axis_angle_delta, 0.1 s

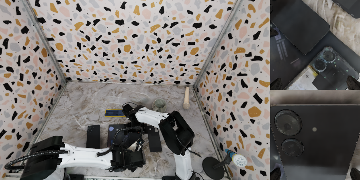R 268 -62 17, 1 0 -100, 7 -100 0, 100. L 131 -31 59, 47 -17 -87, -64 -74 -20, 94. Camera -99 -40 831, 68 -1 -74, 1 -100 3

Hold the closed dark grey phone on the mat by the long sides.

right position: 0.0 0.0 0.0; rotation: 0.07 -0.62 0.78 0.1; gripper: 10.0
left position: 1.6 -1.2 1.1; rotation: -0.40 -0.52 0.75 17.2; gripper: 9.5
